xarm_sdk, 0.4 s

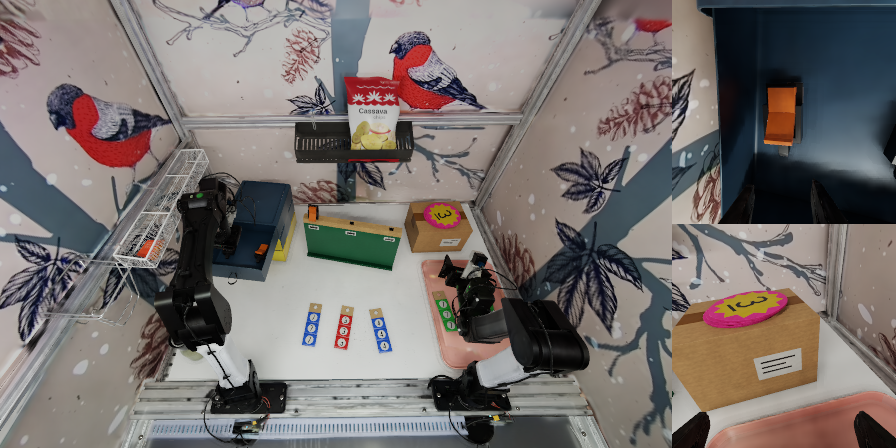R 362 -352 127, 97 -20 -15, -22 -97 -9, 96. L 363 397 230, 20 20 -96, -5 -97 -22, 35. Camera -116 61 899, 64 0 -77, -1 -100 -1
right.set_servo_cartesian([361.6, -352.5, 127.0, -147.9, -79.7, -44.4])
right.set_gripper_position(850)
left.set_servo_cartesian([362.6, 397.1, 230.4, -167.3, -10.4, -5.5])
left.set_gripper_position(310)

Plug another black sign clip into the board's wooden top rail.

right.set_servo_cartesian([361.6, -352.5, 127.1, -147.9, -79.7, -44.4])
left.set_servo_cartesian([380.3, 403.1, 232.7, -165.8, -14.4, -6.3])
left.set_gripper_position(301)
